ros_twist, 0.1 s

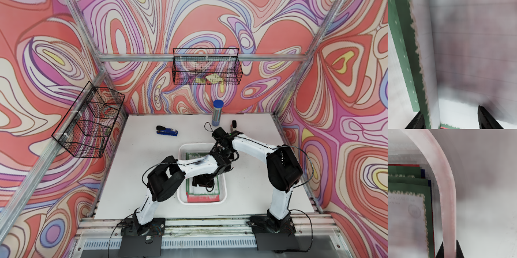R 318 -92 60, 9 9 -99, 4 -100 -8, 8. L 186 42 45, 2 34 -94, 1 -94 -34, 53. Camera -123 64 882, 64 0 -77, -1 -100 0

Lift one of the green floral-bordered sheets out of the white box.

right_twist: {linear: {x: 0.000, y: 0.000, z: 0.000}, angular: {x: 0.00, y: 0.00, z: 0.00}}
right_gripper: {position: 0.003}
left_twist: {linear: {x: 0.003, y: 0.019, z: 0.000}, angular: {x: -0.07, y: 0.03, z: -0.01}}
left_gripper: {position: 0.044}
